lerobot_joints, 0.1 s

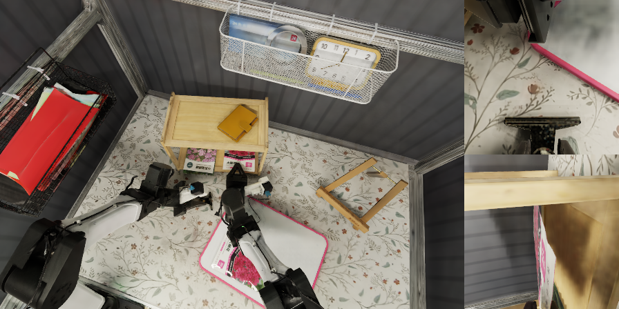R joints 42 139 87 37 27 97, 514 68 69, 94 23 -25, -25 -5 -97, 5. L joints -5 107 53 -6 43 49, 377 155 31, 30 -72 -62, -91 -42 4, 19. Camera 232 -1 807, 40 13 -91, 30 -95 0
{"right_j1.pos": 42.3, "right_j2.pos": 139.3, "right_j3.pos": 87.1, "right_j4.pos": 36.9, "right_j5.pos": 27.4, "right_j6.pos": 96.8, "right_grip.pos": 5, "left_j1.pos": -4.9, "left_j2.pos": 107.3, "left_j3.pos": 52.8, "left_j4.pos": -6.2, "left_j5.pos": 43.5, "left_j6.pos": 48.7, "left_grip.pos": 21}

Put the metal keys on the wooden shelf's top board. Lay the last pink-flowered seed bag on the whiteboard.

{"right_j1.pos": 43.1, "right_j2.pos": 136.2, "right_j3.pos": 83.2, "right_j4.pos": 38.0, "right_j5.pos": 29.2, "right_j6.pos": 96.6, "right_grip.pos": 0, "left_j1.pos": -4.5, "left_j2.pos": 103.8, "left_j3.pos": 54.6, "left_j4.pos": -10.2, "left_j5.pos": 44.2, "left_j6.pos": 49.5, "left_grip.pos": 7}
